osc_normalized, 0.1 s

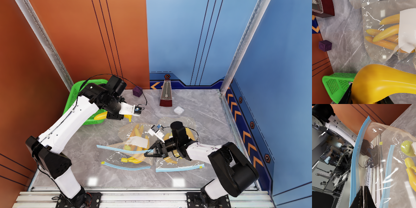R 163 -18 173, -35 93 -10, 60 14 -79, 3. L 332 104 266, 36 -13 -92, -92 14 -38, 34. Camera -132 -63 880, 65 0 -76, 0 -100 0

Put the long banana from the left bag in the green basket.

[0.000, 0.000, 0.000, 0.000, 0.000, 0.000, 1.00, 0.043, 0.035, -0.008, -0.010, 0.013, 0.026, 1.00]
